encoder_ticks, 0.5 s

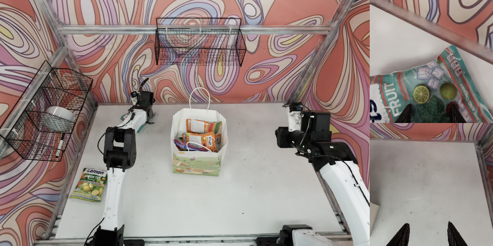R joints 1 63 65 -43 2 0, 327 -306 274, 76 -1 -65, -1 -100 1, 39. L joints -8 147 122 -26 -27 -28, 635 294 47, 61 38 -69, 51 -86 -1, 39. Camera -124 60 880, 64 -1 -77, -2 -100 0
2061,2764,2790,1561,2065,2050,39,1962,3722,3439,1751,1740,1726,39

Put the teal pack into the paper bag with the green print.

2061,2764,2790,1561,2065,2050,40,1962,3741,3414,1784,1740,1725,40
